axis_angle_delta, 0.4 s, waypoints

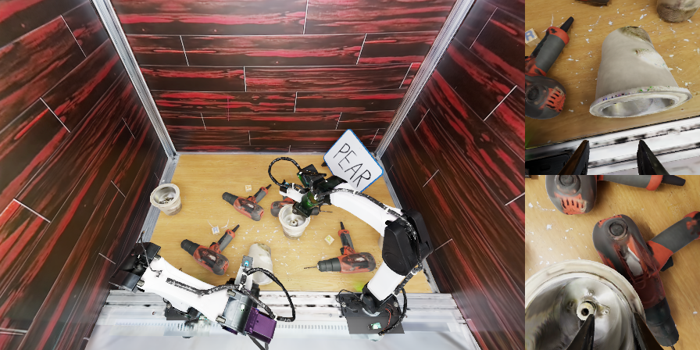R 321 -71 123, 22 33 -92, 86 -51 3, 34. L 47 123 120, 62 -8 -78, -20 -98 -6, 40. Camera -134 62 897, 63 0 -78, 0 -100 -1

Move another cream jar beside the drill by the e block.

right position: -0.7 0.2 -2.4; rotation: -0.57 0.79 0.23 3.5; gripper: 3.4
left position: 1.2 1.1 -1.6; rotation: 0.36 -0.79 0.49 7.3; gripper: 4.1
